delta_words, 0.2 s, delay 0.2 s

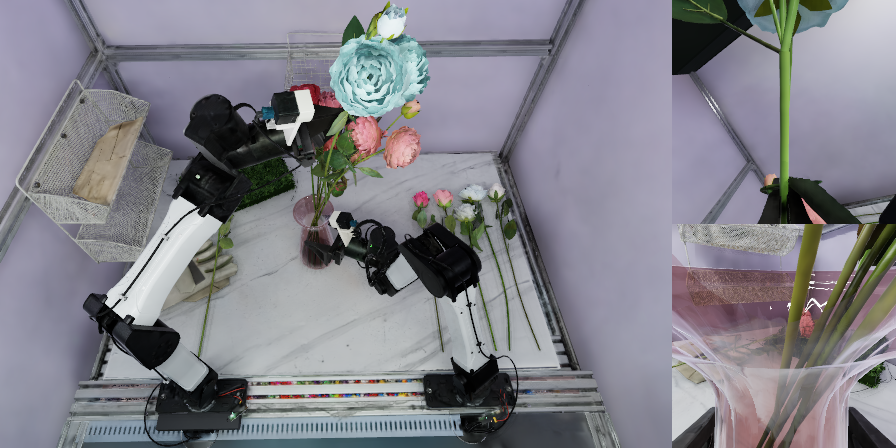R -57 865 563, -91 -4 41, 41 2 91, 78. L 16 395 459, 96 -24 15, 25 50 -83, 3. Camera 994, -1 83 56, 100 1 0

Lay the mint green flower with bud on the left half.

R right 0 tipaway 0 close 8 L right 5 down 10 away 8 tipnear 4 ccw 2 tipleft 3 close 3
